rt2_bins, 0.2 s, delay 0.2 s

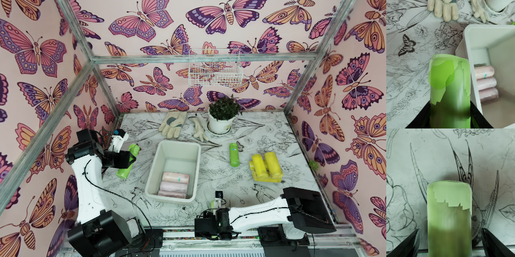R 75 -31 25, 41 -2 -91, -5 -100 0, 75. L 263 341 221, 45 -36 -82, -29 -92 26, 42. Camera -118 72 883, 63 0 -77, -1 -100 -1

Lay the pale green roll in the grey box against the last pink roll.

0 128 128 128 128 129 129 199 128 128 128 128 128 128 198
